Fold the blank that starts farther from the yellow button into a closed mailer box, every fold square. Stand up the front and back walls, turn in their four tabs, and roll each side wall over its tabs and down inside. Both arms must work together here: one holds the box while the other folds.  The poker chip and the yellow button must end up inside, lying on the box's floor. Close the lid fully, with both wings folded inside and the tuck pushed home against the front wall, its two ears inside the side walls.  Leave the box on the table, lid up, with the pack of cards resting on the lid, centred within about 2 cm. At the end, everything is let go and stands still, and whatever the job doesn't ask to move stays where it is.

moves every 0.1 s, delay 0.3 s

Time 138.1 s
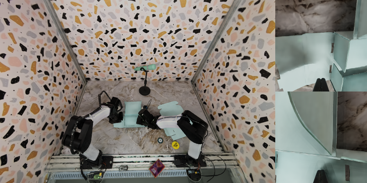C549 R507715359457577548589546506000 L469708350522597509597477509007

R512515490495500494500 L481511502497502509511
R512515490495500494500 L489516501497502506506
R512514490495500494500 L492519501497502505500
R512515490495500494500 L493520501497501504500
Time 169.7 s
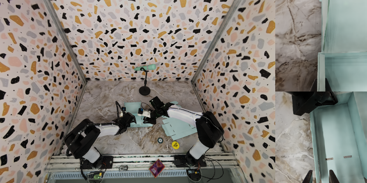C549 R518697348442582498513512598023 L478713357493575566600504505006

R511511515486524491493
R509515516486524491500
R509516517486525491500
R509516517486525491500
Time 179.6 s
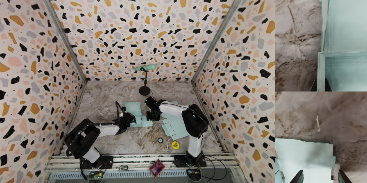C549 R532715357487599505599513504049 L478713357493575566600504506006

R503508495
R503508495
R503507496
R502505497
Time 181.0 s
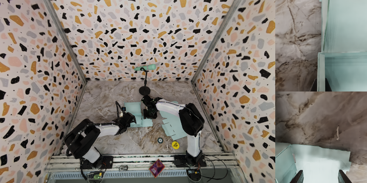C549 R525713360487599505599512507049 L478713357493575566600504506006

R497494502
R508491498
R519487495
R529487491
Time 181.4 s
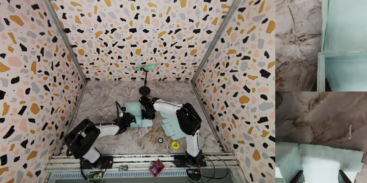C549 R523713360488599504599512506049 L478713357493575566600504506006

R533485492
R528483496503501502500
R514491499503500502500
R503499501503499502500
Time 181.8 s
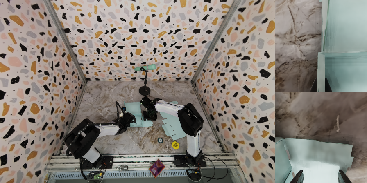C549 R531713356490599502599510504049 L478713357493575566600504506006

R498504502503499502500
R498505502503499502500
R498505502
R497505502
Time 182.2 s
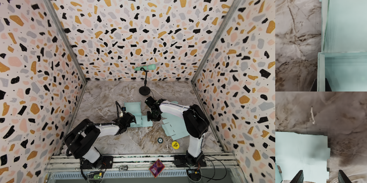C549 R534714356489599503599510504049 L478713357493575566600504506006

R497505502
R497507501
R498508500
R499506500
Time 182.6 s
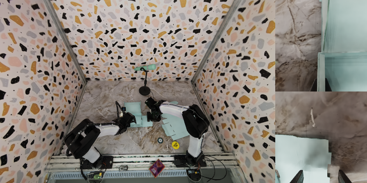C549 R533716356488599505599512504049 L478713357493575566600504506006

R499505500
R499505500
R499505500
R499505500
R499505500
R499505500
R499505500
R492504500
R484504499
R477504499
R471503499
R476502499
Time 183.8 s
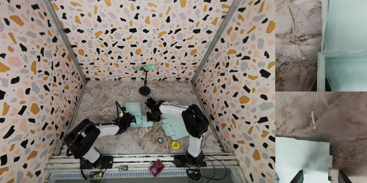C549 R532716357490599506599510505049 L478713357493575566600504506006

R483502499
R483498498498501504500
R483493498498500504500
R482488498499500505500
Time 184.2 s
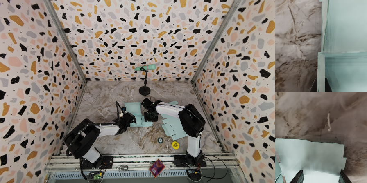C549 R529716357493599507600507505049 L478713357493575566600505506006

R482484498499499505500
R477477498501500508500
R473472498503500510500
R470473498505500518500
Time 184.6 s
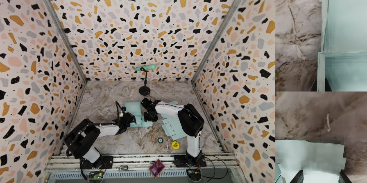C549 R529716357494600506600505504049 L478713357493575566600505506006

R468473498506500525500
R469475498509500529491
R470480499510501529491
R477487502509501517488
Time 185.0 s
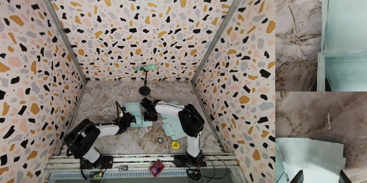C549 R529714356492599509600508504049 L478713357493575566600505506006

R486490506509501505493
R490489507508501499500
R496492506508501494495
R500494507508502490495
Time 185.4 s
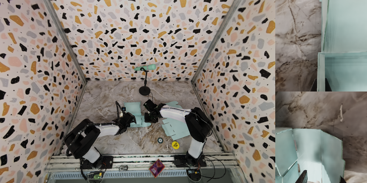C549 R525713354477596515597523504034 L478713357492575566600505506006

R502495508508502488500
R503497507507502484500
R505498506507502481500
R504497505505502486492
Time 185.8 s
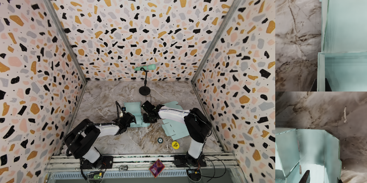C549 R524713355485597520599514507030 L478713357492575566600505506006

R505496504504503493492
R505494503503503498473
R503494504502503499477
R502494503502502500493
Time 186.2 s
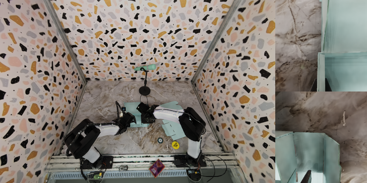C549 R525714355498597524600500508023 L478713357492575566600505506006

R500494502
R500494502
R500494502
R500494502
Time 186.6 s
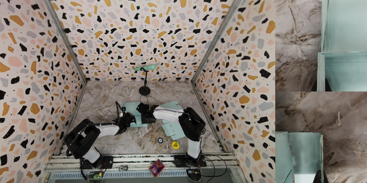C549 R525714355500597525600499506001 L478713357492575566600505506006

R500494502
R500494502
R500495502
R500496502
R499497502
R499498502
R499499502
R499499502
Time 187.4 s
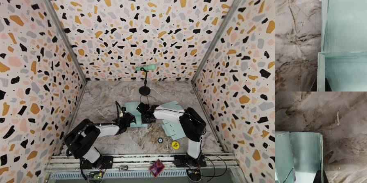C549 R525713355499597525600499506001 L478713357493575566600505506006

R499499502
R499499502
R499499502
R499499502
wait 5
R498493501
R496487500
R492481499
R489477499
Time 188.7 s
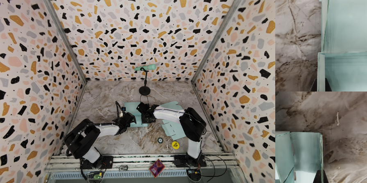C549 R525713355500597525600499506000 L478713357493575566600505506006

R485477498
R482480498
R483488496
R485496495499502498500 L498503497
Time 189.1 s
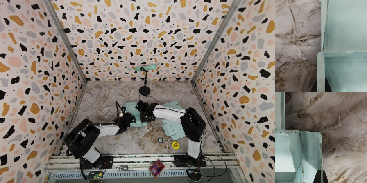C549 R522706356498597526600500507000 L478713357493574567600504506006

R489503495498502496500 L495504496498500504500
R490504496498502497500 L495504496498500504500
R492503497 L495503497499500503500
R494502497 L496502498
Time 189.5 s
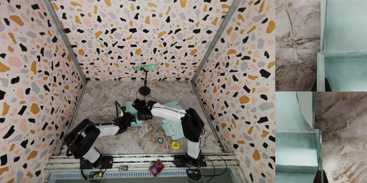C549 R517702356499596527600499507000 L479712358495574567600502506006

R495502497499502501514 L496501499
R495502498499502501506 L496501499
R496502499 L497501500
R499507495
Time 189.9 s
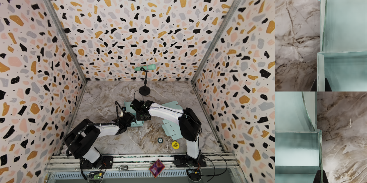C549 R516702356500596527600498506003 L479712358494574567600503505006

R502510493497499498500
R502510493497499498500
R502510493497499498500
R502510493496499498519
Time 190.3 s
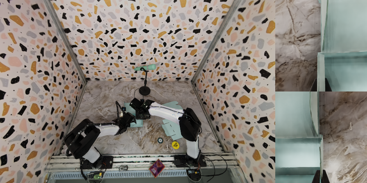C549 R514700357499596529600500504003 L478713357494575566600504505006

R502510494496499499519
R502508495497499499510
R502502498
R500497501
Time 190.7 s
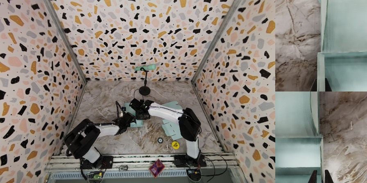C549 R514702356500596527600498505021 L478713357494575566600504505006

R500497501
R501483502
R502469503
R501458503
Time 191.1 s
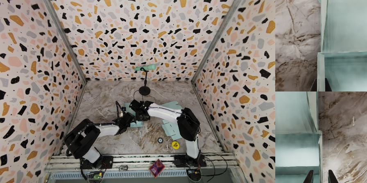C549 R515703355501597526600498505021 L478713357494575566600504505006

R500451503
R510460501501500503500
R520471499500500504500
R531483500500500505500
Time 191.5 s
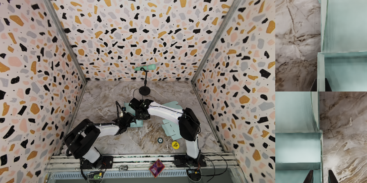C549 R513696356500597526600499505021 L478713357494575566600504505006

R536491501500500507500
R531503503501499507500
R522509505503498508500
R507513507504497507529
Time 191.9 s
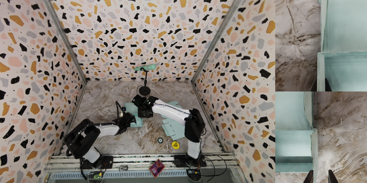C549 R522692355498597524600501504021 L478713357494575566600504505006

R496515508504497506529
R480507509505498506515
R470503508504499505500
R465502506502499503500
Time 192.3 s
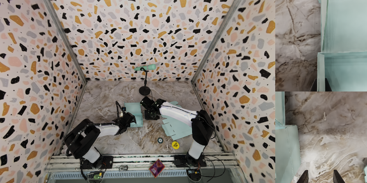C549 R529699354496597522600503504049 L478713357494575566600504505006

R460499505501500503500
R467498506501501503500
R475499505500502503500
R487506503
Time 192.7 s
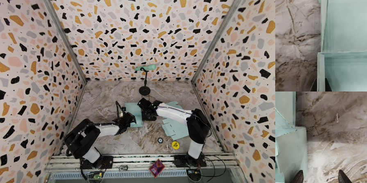C549 R519702355493597523600506507049 L478713357494575566600504505006

R492510502498502501500
R495512502
R496514503
R497514503
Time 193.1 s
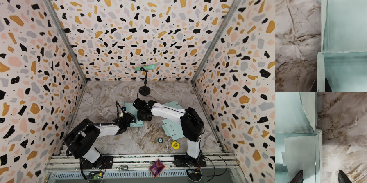C549 R516704355493597522600506506049 L478713357494575566600504505006

R498515502
R497514502
R497510502
R497509503500500500494
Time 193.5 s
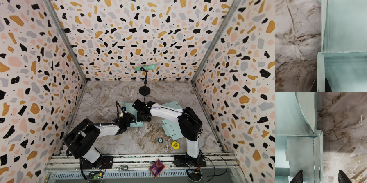C549 R515708355492598521600507506049 L478713357494575566600504505006

R497509502500500498494
R498510502500500497500
R498507502
R497503503502501498484
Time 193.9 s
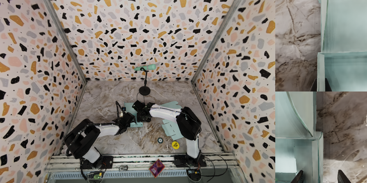C549 R515711355493598520600506506044 L478713357494575566600504505006

R497500504503501498484
R497499505503501498479
R498498506503501498487
R498497507503501499493
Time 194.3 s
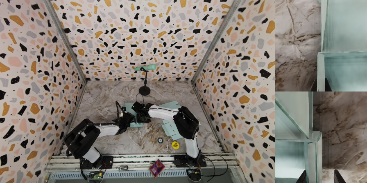C549 R515714354495598519600504506029 L478713357494575566600504505006

R498495507503501499500
R498495507503501499500
R499496505
R500498502501501499489
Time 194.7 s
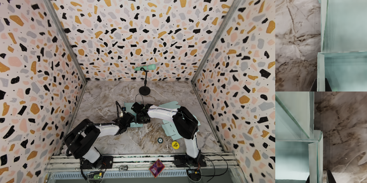C549 R515715354496598519600503506016 L478713357494575566600504505006

R501500500500500499489
hold
hold
hold
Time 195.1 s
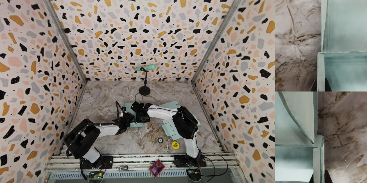C549 R515714356497598521600502505005 L478713357494575566600504505006

hold
R499500500500500501506
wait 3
R499500500500500500540
R498500500500500500540
R498500500500500500525
hold
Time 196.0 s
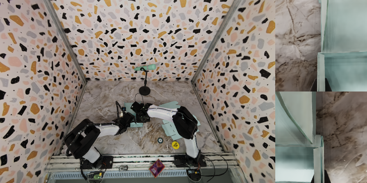C549 R515714356497598521600502505022 L478713357494575566600504505006

R500486500
R501473501498500500500
R502462501497500500500
R505456499496500500500
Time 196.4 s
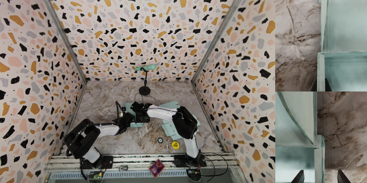C549 R514712356497598521600502505047 L478713357494575566600504505006

R513458495491499502500
R521459493488499504500
R533466485489499501500 L499500500500499500540
R540471476492499499500 L499500499499500500540
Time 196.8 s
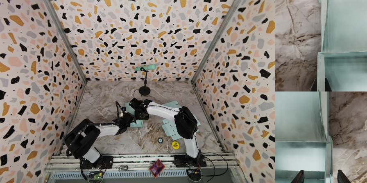C549 R512703357495598519600504505047 L478713357494575566600504505006

R531479476495497498500 L502499499499500498526
R528492472495497497512 L509493506502499495500
R525501472495498497512 L509493505502499494500
R527506468495498497506 L510493506502500494500
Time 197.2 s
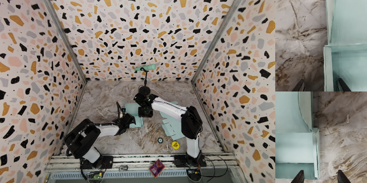C549 R520695354494599512600506504047 L476715355490576564599510504046

R526503468496499499500 L509493506502499494500
R525501467498499500500 L509484506502499493500
R525502464498499500500 L509474506501499491500
R526504463 L508466507501499490500
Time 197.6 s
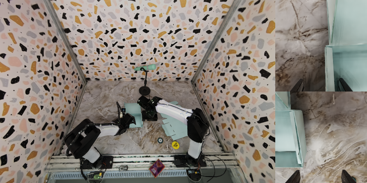C549 R528697346498600506600501504058 L475715355489576564599510504047

R526506462497500500500 L506459509503498489500
R527507462497500500500 L504459509503498490500
R527507463497500500500 L503462507502498491500
R527508463496500499500 L501464505499498491500
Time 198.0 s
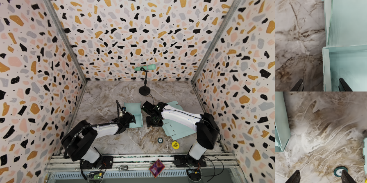C549 R536699335499600504600500505058 L477709356493578563600506503047

R528508462496501499500 L499465504497498489500
R528509462496501499500 L497466503496499489500
R521507472497501499500 L495474498496507491500
R512503484 L495482494497516493500
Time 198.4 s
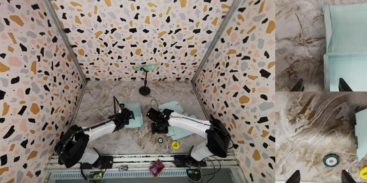C549 R543701325500600502600500506058 L476701356496580560600501504047

R507502493 L495488492498523495500
R507502494 L496491491498527496500
R507502494 L497495489498529497500
R507502494 L498494489499531497500
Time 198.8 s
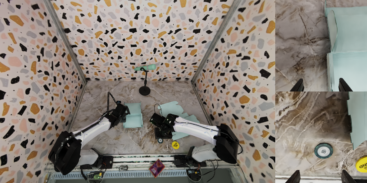C549 R547702319500600501600500505058 L472695355506583555600495498047

R506502495 L498494489499532497500
R504501496 L498493489500532496500
R503500498 L499492489500532496500
R502500499 L500490489501533496500
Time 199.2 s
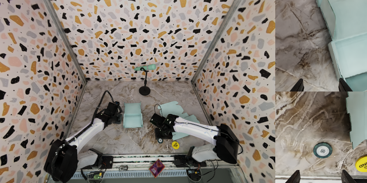C549 R548703318500600500600500505058 L467696351518587546596493474047

L500488490502533496500
L499486493503533495500
L500488495505532495493
L501491495507532494493
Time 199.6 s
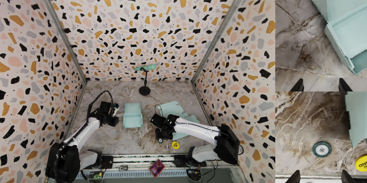C549 R548703318500600500600500505058 L463697346530589534586489450047

L502493495509531494495
L502493496511530493500
L501492498512530493500
L501492498512530493500
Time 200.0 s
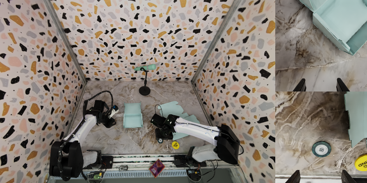C549 R548703318501600499600499505058 L460698342542588522567486427041

L500492498511530493500
L500493498511529492500
L500493497511527492500
L501493497511525492500
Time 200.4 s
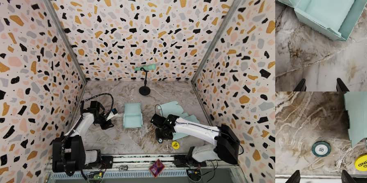C549 R548703318501600499600499505058 L458699340550586514545488412041

L502492498510521493500
L502492499509520493500
L501492499508519493500
L500493498507518493500
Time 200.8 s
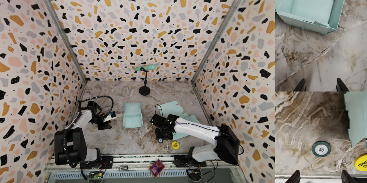C549 R548703318501600499600499505058 L456700338554584508526492404041

L502493499506513493500
L504492500505507494500
L505491502504503494500
L505491503503501495500
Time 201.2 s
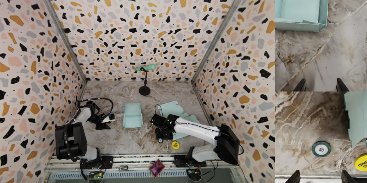C549 R548703318501600499600499505058 L455700337557582501508496400041

L505491504503500495500
L505491504502499495500
L504492504502499495500
L503494503501499497500
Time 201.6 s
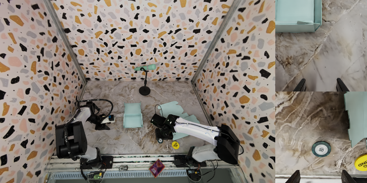C549 R548703318501600499600499505058 L455700337558581501505497400041

L502497501
hold
hold
hold
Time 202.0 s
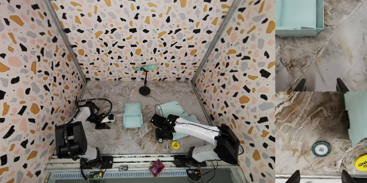C549 R548703318501600499600499505058 L456698337561579502505499400041

hold
R499513499
R498524498
R498530498
R494525501
